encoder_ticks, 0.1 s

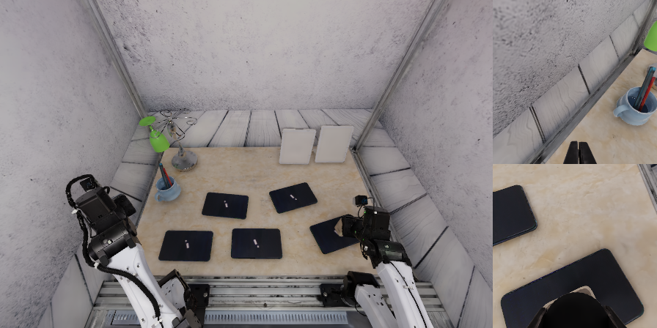R joints -6 37 30 -38 0 0, 229 -332 141, 71 -9 -70, -12 -99 1, 43. L joints 40 48 65 -47 -2 0, 200 486 323, 64 58 -50, 67 -74 0, 0. Camera -125 54 891, 65 1 -76, 0 -100 -1
1980,2471,2390,1612,2054,2047,43,2503,2598,2784,1517,2024,2047,0

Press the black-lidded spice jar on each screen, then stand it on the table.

1983,2533,2484,1665,2049,2047,0,2503,2598,2784,1517,2024,2047,0
